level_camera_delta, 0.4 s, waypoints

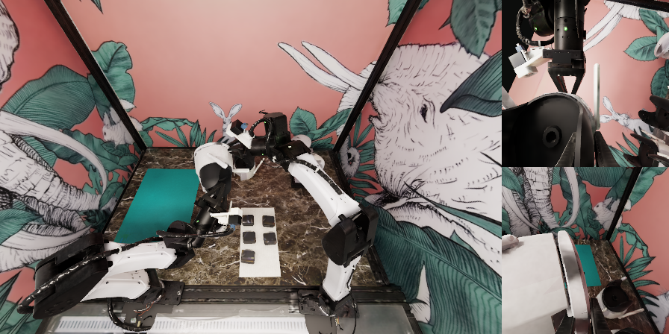R -71 447 450, -93 30 23, 18 -19 97, 14. L -89 515 335, 44 -33 84, 37 91 17, 16. Camera 795, 1 77 64, 100 -1 0

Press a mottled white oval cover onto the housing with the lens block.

R492500470497485501486 L483509518493490496484
